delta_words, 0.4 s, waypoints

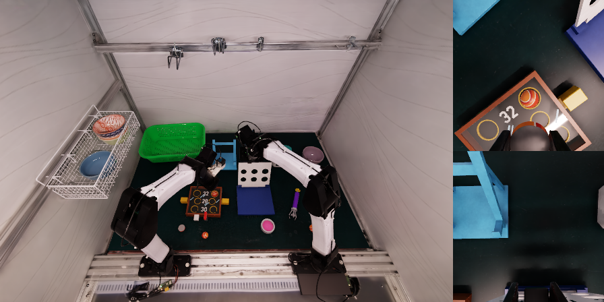R 106 695 553, 0 86 50, 100 0 -1, 28. L -71 752 440, 23 94 27, 77 0 -64, 31. Camera 874, -1 76 65, 100 1 0

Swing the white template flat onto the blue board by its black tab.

R up 1 close 8 L right 0 close 4
